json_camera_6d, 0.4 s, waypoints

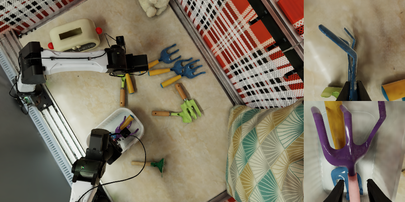R -159 177 809, 16 -11 98, 68 73 -3, 34. L -118 -163 863, -3 -20 98, 99 -12 1, 8. Camera 892, 0 -6 -100
{"right": {"position": [-0.159, 0.177, 0.809], "rotation": [0.717, -0.671, -0.190, 0.679, 0.734, -0.028], "gripper": 0.034}, "left": {"position": [-0.118, -0.163, 0.863], "rotation": [-0.114, -0.972, -0.204, 0.993, -0.118, 0.006], "gripper": 0.008}}

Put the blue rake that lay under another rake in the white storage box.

{"right": {"position": [-0.151, 0.169, 0.747], "rotation": [0.723, -0.657, -0.214, 0.669, 0.743, -0.024], "gripper": 0.035}, "left": {"position": [-0.118, -0.163, 0.863], "rotation": [-0.114, -0.972, -0.204, 0.993, -0.118, 0.009], "gripper": 0.000}}
